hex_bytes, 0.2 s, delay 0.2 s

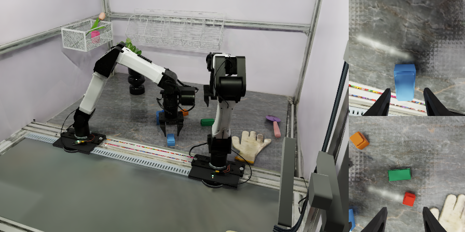R 174 603 1169, 1 94 34, 100 0 -3, 52. L -14 692 1068, 2 100 0, 100 -2 7, 50. Camera 735, 0 49 87, 100 0 0

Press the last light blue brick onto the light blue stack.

8008008008008008007147F08087F1800800800756
